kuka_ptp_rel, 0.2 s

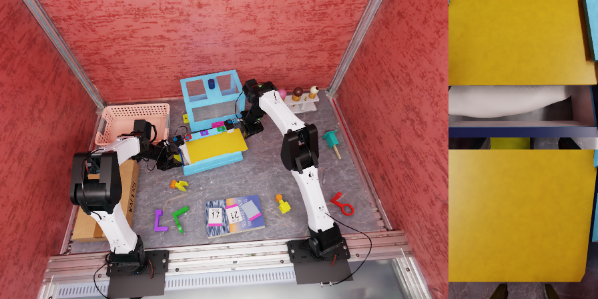R joints 18 146 140 -81 -16 -87, 461 -103 65, -3 27 -96, 96 26 5, 26. L joints -3 111 68 -34 39 69, 374 180 44, 15 -63 -76, -97 -23 0, 51. Camera -119 4 887, 53 -1 -85, -6 -100 -2

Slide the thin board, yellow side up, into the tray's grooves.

R: PTP_REL {A1 -0.07, A2 0.16, A3 -0.09, A4 -0.04, A5 -0.07, A6 0.26}
R: GRIP(26.8)
L: GRIP(49.8)
